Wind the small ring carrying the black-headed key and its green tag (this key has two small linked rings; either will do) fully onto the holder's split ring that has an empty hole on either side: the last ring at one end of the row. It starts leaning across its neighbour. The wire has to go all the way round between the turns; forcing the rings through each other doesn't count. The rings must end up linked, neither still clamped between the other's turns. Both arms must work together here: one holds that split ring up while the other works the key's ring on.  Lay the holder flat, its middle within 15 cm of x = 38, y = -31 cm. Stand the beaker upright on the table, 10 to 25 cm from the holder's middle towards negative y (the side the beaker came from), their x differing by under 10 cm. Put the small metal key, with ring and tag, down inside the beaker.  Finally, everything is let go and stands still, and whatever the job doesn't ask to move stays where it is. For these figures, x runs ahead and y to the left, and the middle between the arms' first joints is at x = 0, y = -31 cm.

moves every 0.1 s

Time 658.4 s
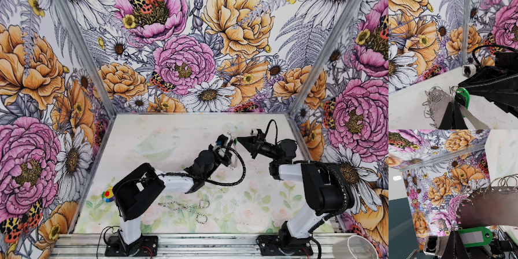C549 R546662379408490537482596480001 L541665378565498576576499435002

R500510504498502502499 L500506504
R500511504497502502499 L499507504
R500511504497502501499 L499507504
R500512504497502501499 L499508504
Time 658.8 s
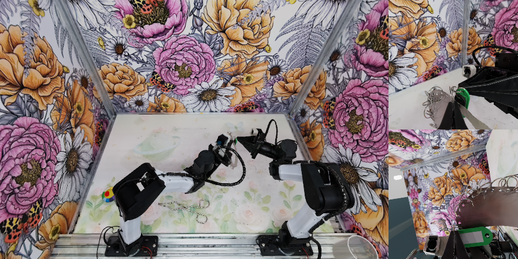C549 R546662379408489537481596481001 L541664378565497576576499435002

R499512504496502501499 L499508505
R500512504496502501499 L499508505
R500512504496502501499 L499508504
R500512504496502501499 L499508504
R500512504496502501499 L499508504
R500512504496502501499 L499508504
R500512504496502501499 L499508504
R500511504496501501499 L499508504
R500509503497501501499 L499506504
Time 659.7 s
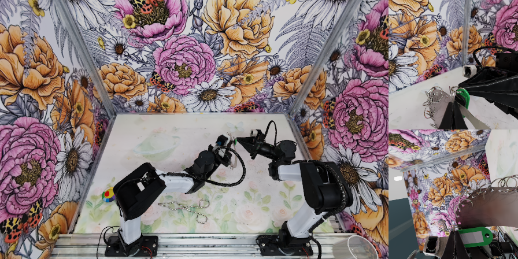C549 R546663380408489538481596480001 L540666378565498576576500435002

R500506503 L500504504
R501505502 L500502504
R501505502 L500502504
R501504502 L500502503
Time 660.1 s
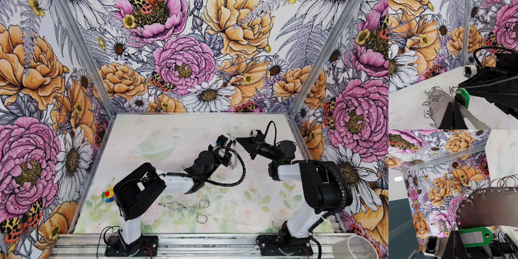C549 R546664380408489538481596480001 L540666378564498576576500436002

R501504502 L500502503
R501504502 L500502504
R501504502 L500502504
R501504502 L500502504
R501504502 L500502503
R501504502 L500502503
R500503502 L500501503
R500501502 L500499503
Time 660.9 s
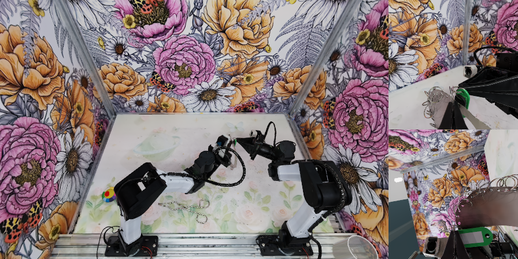C549 R546665380408490538480596479001 L540667378564499577577500436002

L500499503
L500498503
L500497503
L499497503
L499497503
L500497503
L500497503502499498499
L500497503503499497499
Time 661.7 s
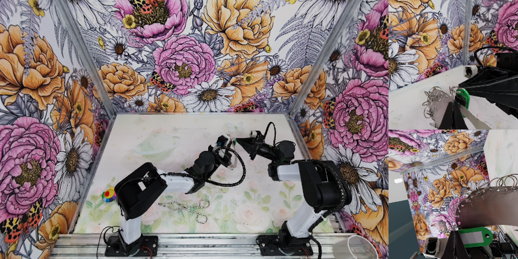C549 R546665380408490539480596478001 L540667378564499577577500436002

R500499501500500500499 L500497502504499496499
L501497501505499496499
L501496501505499496499
L500496501505499496499
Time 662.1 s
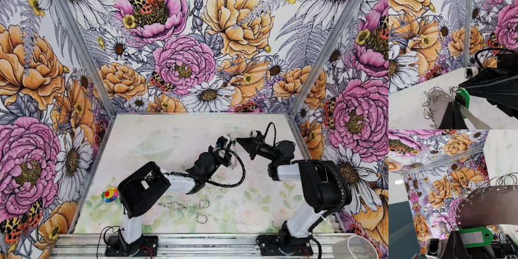C549 R546665381409490540480595478001 L541668379563495577577500437002

R500498499 L499495501505499495499
R499499498501499499499 L499495501505500495499
R499499498 L499495501505500495499
R499499498 L500495500505500496499
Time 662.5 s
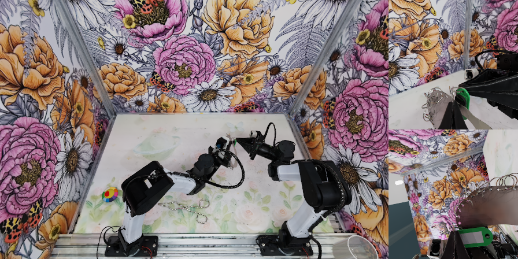C549 R546666381409490540480595477001 L541668379563492577577500437002

R499498498501499499499 L501494499505500495499
R499498498 L500493499505500495499
R499497498 L500493500505500495499
R499497497 L499492500504500496499
